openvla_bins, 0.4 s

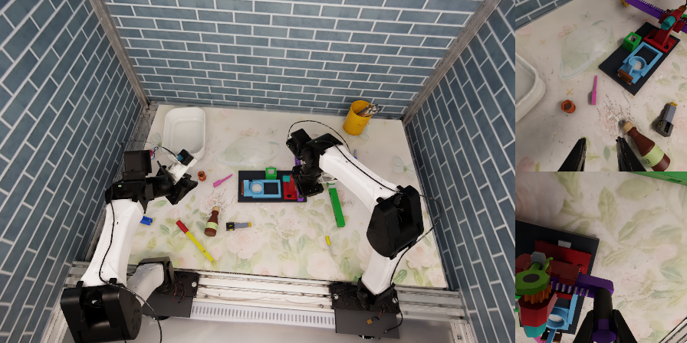R 148 65 883, -4 51 86, 28 83 -48, 17. L -206 31 822, 52 -9 85, 69 63 -35, 30. Camera 911, 2 -51 -86

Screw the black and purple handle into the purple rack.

128 128 128 128 128 128 7 128 128 128 128 128 128 84
